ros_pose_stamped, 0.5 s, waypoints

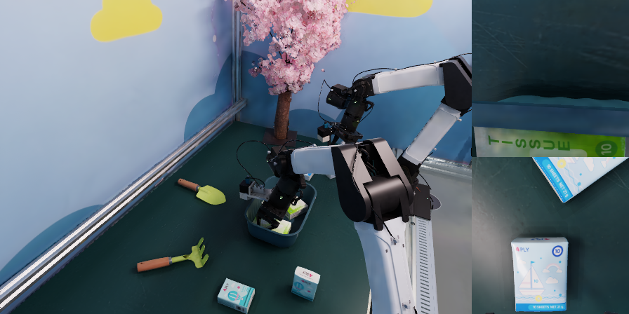R 235 -334 94, 17 17 -97, 76 -65 1, 66. L 353 39 22, 32 13 -94, 4 -99 -12, 66. Camera 157 611 651, 38 -74 -56, -89 -46 0
right_pose: {position: {x: 0.2354, y: -0.3343, z: 0.0939}, orientation: {x: -0.902, y: -0.415, z: -0.112, w: 0.044}}
right_gripper: {position: 0.0659}
left_pose: {position: {x: 0.3530, y: 0.0385, z: 0.0220}, orientation: {x: -0.985, y: -0.011, z: -0.163, w: 0.062}}
left_gripper: {position: 0.0663}

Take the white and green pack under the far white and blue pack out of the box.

right_pose: {position: {x: 0.2659, y: -0.2288, z: 0.1353}, orientation: {x: -0.962, y: -0.238, z: -0.130, w: 0.031}}
right_gripper: {position: 0.0926}
left_pose: {position: {x: 0.3449, y: 0.0482, z: 0.1254}, orientation: {x: -0.983, y: 0.046, z: -0.169, w: 0.050}}
left_gripper: {position: 0.0628}
